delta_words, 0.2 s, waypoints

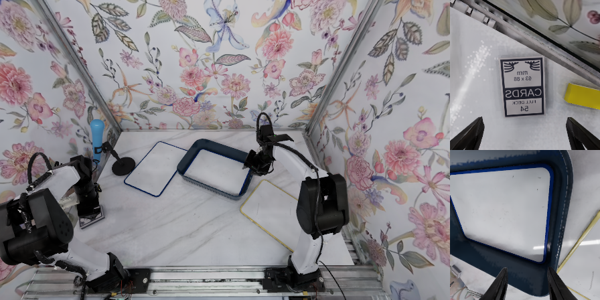R 105 674 450, -37 91 17, 83 41 -39, 41. L -541 726 301, -29 95 -13, -49 -3 87, 87. Camera 794, 0 77 64, 100 0 0

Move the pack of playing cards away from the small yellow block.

R right 0 close 1 L near 7 tipnear 2 open 1
